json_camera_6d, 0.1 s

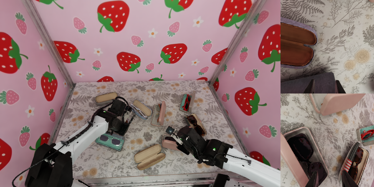R 214 224 705, -8 -1 100, 55 -84 3, 34. L -99 198 757, 17 41 89, 86 38 -34, 30. Camera 805, 2 -65 -76
{"right": {"position": [0.214, 0.224, 0.705], "rotation": [-0.833, -0.548, -0.077, 0.547, -0.836, 0.035], "gripper": 0.034}, "left": {"position": [-0.099, 0.198, 0.757], "rotation": [0.477, -0.830, 0.290, 0.862, 0.376, -0.341], "gripper": 0.030}}

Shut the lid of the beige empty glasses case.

{"right": {"position": [0.195, 0.251, 0.688], "rotation": [-0.937, -0.344, -0.060, 0.338, -0.937, 0.089], "gripper": 0.029}, "left": {"position": [-0.060, 0.221, 0.741], "rotation": [0.620, -0.719, 0.314, 0.727, 0.376, -0.574], "gripper": 0.024}}
